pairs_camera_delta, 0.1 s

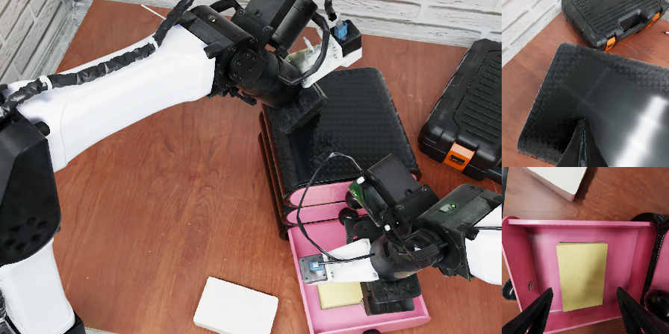R 158 150 726, -21 39 90, -16 -92 36, 79. L 88 -85 724, 55 19 81, 44 76 -48, 0. Camera 766, 1 -54 -84

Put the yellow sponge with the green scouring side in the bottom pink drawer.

R: position x=+4 y=+8 z=-12 rotation rx=-2.3 ry=+1.2 rz=-0.3 grip=-17 | L: position x=-3 y=+8 z=+8 rotation rx=-1.3 ry=-1.5 rz=+0.9
